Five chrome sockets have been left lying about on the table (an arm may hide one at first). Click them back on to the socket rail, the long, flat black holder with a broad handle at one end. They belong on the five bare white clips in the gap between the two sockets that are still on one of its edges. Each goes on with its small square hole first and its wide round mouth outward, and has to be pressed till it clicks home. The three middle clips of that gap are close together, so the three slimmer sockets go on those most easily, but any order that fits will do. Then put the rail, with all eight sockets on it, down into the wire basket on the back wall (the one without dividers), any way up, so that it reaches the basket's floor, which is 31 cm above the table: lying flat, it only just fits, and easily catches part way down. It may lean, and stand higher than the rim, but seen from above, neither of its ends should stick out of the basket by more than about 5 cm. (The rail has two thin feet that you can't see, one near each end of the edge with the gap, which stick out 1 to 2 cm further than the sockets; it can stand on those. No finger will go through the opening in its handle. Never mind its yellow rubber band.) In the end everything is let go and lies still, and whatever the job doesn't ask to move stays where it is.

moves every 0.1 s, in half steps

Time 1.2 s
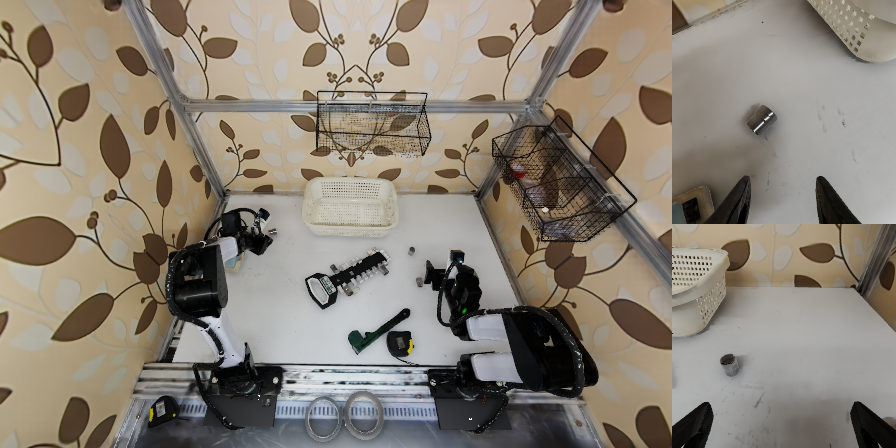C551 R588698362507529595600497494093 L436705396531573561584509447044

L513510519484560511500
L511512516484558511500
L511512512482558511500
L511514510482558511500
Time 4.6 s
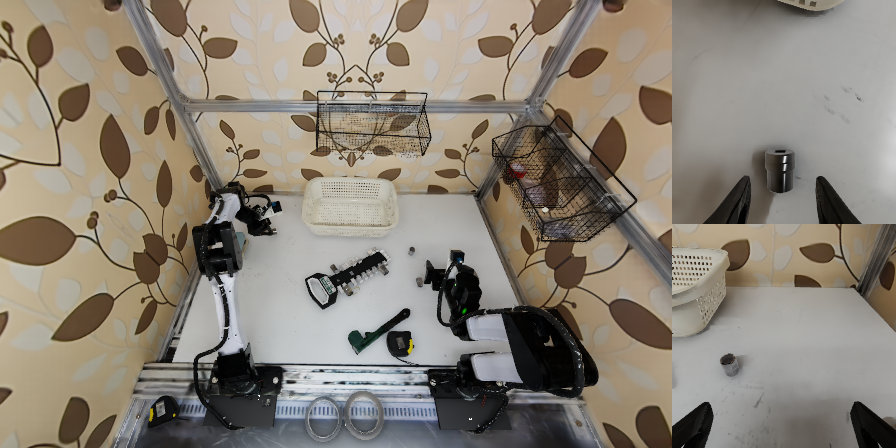C551 R588698362507529595600497494093 L437712410545587521531506405044

L499524510
L500524506
L498520506
L499526504
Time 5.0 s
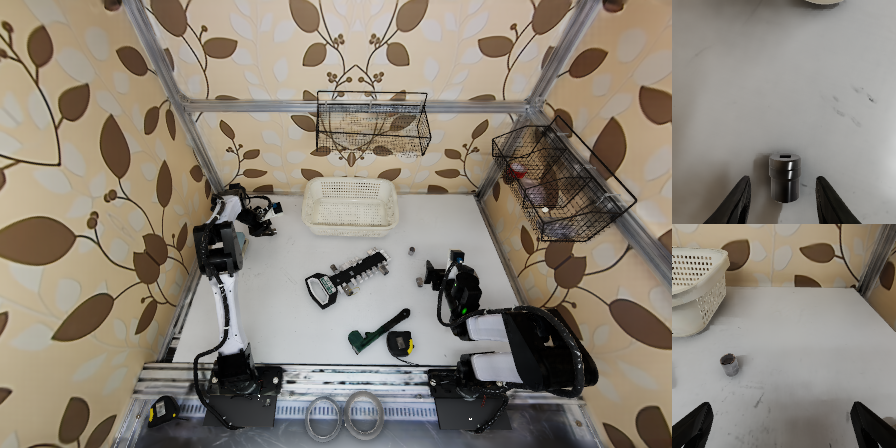C551 R588698362507529595600497494093 L437715411545586522532508405044

L498530499
L497530501
L498528499
L498524499
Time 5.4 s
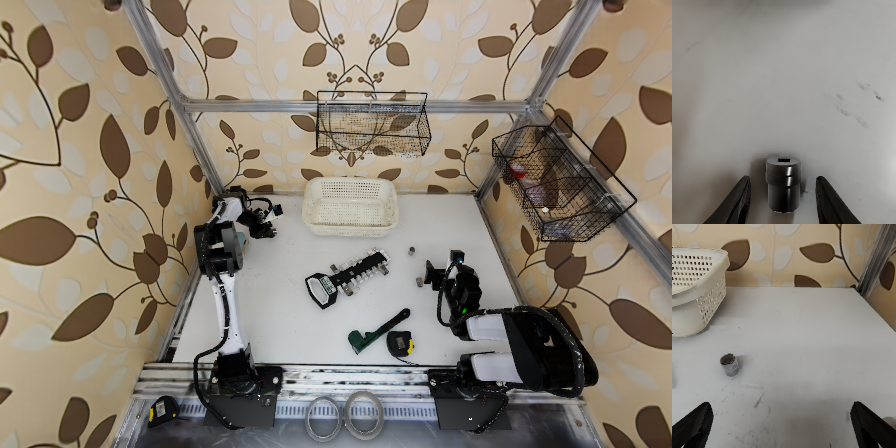C551 R588698362507529595600497494093 L437717411545586522532508405044

L498518499
L498514499
L498512499
L499512497
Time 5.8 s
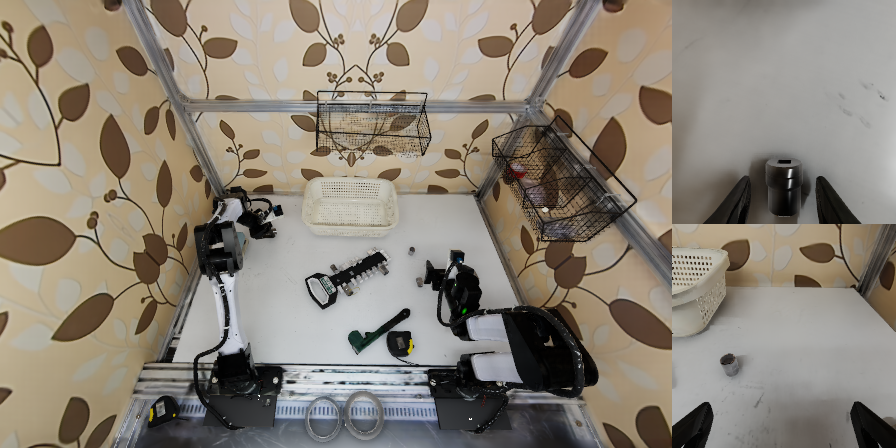C551 R588698362507529595600497494093 L437718411545586523532508406044

L499510497
L498508499
hold
hold
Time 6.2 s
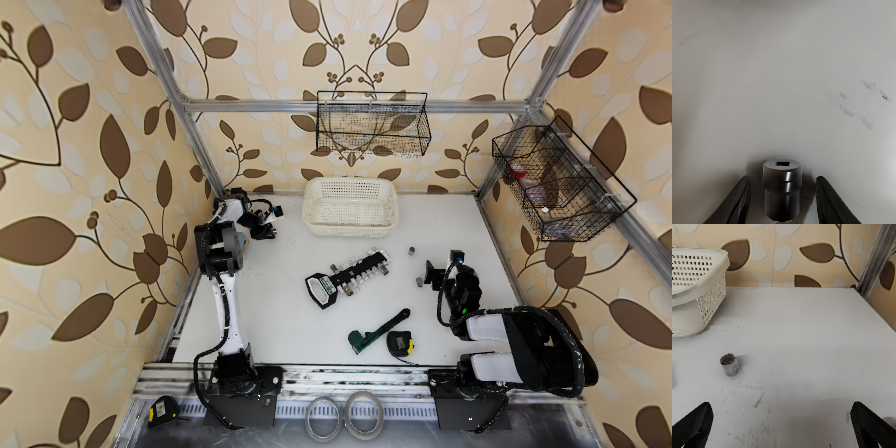C551 R588698362507529595600497494093 L437719411545586523533507406044

hold
hold
L498500499500500500465
L498500499500500500465
